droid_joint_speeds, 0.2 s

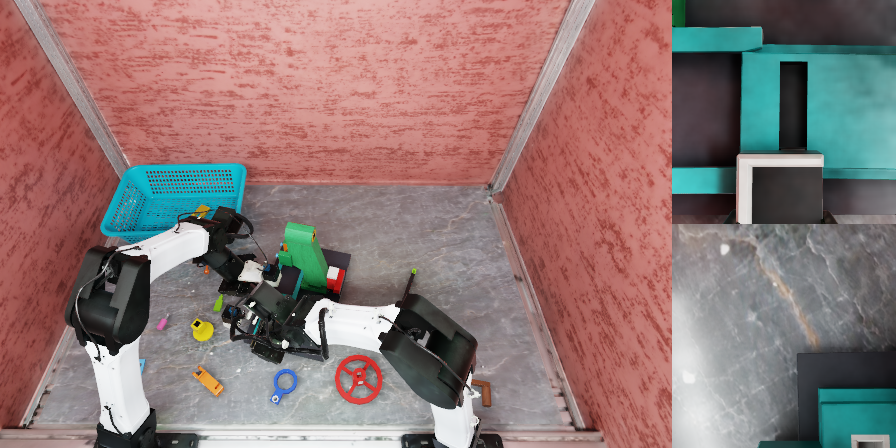R joints 59 109 69 -20 -9 -13, 208 96 53, 13 50 -86, 97 -25 0, 22. L joints -16 116 81 -52 29 87, 342 119 44, -10 -47 -88, -97 24 -2, 33. Camera -123 -66 882, 63 -1 -78, 0 -100 1

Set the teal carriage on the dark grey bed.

[0.00, 0.00, 0.00, 0.00, 0.00, 0.00, 0.82, -0.01, 0.00, 0.01, -0.01, -0.01, -0.01, 0.71]
